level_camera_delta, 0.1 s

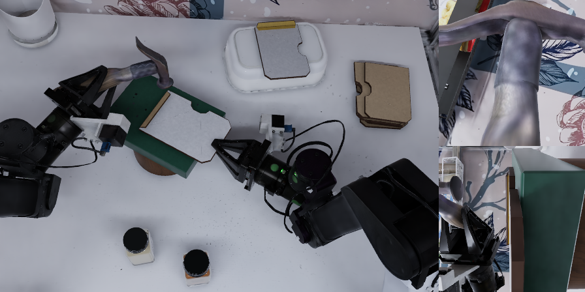R 28 709 361, -87 2 49, 1 100 -1, 5. L -174 618 443, 59 -17 79, 29 96 -1, 31. Camera 833, 4 89 45, 100 -4 0

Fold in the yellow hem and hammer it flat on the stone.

R500500500500500500495 L503523501500500510470
